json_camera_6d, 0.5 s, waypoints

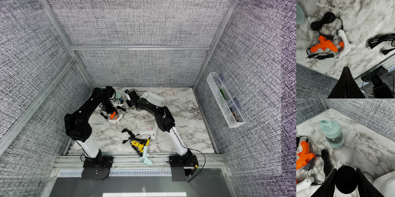R -176 23 998, -50 -4 87, 75 -52 41, 41. L -291 116 851, 0 64 77, 59 62 -52, 0. Camera 887, 0 -63 -78
{"right": {"position": [-0.176, 0.023, 0.998], "rotation": [-0.433, -0.855, -0.285, 0.751, -0.517, 0.411], "gripper": 0.041}, "left": {"position": [-0.291, 0.116, 0.851], "rotation": [0.807, -0.456, 0.375, 0.591, 0.621, -0.516], "gripper": 0.000}}

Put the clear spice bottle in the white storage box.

{"right": {"position": [-0.127, -0.032, 0.927], "rotation": [-0.409, -0.874, -0.263, 0.784, -0.483, 0.389], "gripper": 0.000}, "left": {"position": [-0.289, 0.117, 0.854], "rotation": [0.800, -0.463, 0.382, 0.600, 0.614, -0.513], "gripper": 0.000}}
